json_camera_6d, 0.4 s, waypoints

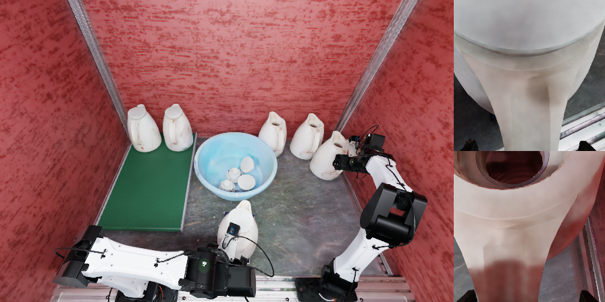R 514 59 927, 5 12 99, 99 10 -6, 67. L 10 321 653, 26 10 96, 92 27 -28, 68. Camera 867, 3 -67 -74
{"right": {"position": [0.514, 0.059, 0.927], "rotation": [0.110, -0.988, 0.109, 0.993, 0.104, -0.061], "gripper": 0.067}, "left": {"position": [0.010, 0.321, 0.653], "rotation": [0.292, -0.956, 0.021, 0.921, 0.275, -0.275], "gripper": 0.068}}

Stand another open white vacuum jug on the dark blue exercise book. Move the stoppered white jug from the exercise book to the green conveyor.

{"right": {"position": [0.512, 0.056, 0.944], "rotation": [0.111, -0.988, 0.104, 0.993, 0.106, -0.054], "gripper": 0.069}, "left": {"position": [0.016, 0.320, 0.668], "rotation": [0.287, -0.958, 0.028, 0.936, 0.274, -0.219], "gripper": 0.068}}
